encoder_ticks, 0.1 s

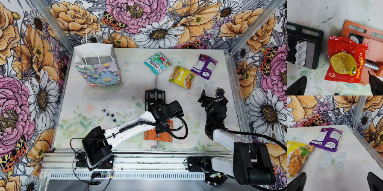R joints 1 87 20 50 15 1, 385 -339 117, 93 -24 -27, -23 -97 6, 93. L joints -58 110 93 -62 -5 18, 226 -39 116, 17 -11 -98, -96 -24 -14, 93. Camera 58 51 912, 35 0 -94, 4 -100 1
2063,3041,2279,2622,2217,2064,93,1388,3303,3106,1345,1990,2253,93

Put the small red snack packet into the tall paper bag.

2063,3041,2279,2622,2217,2064,93,1387,3330,3128,1316,2000,2273,93
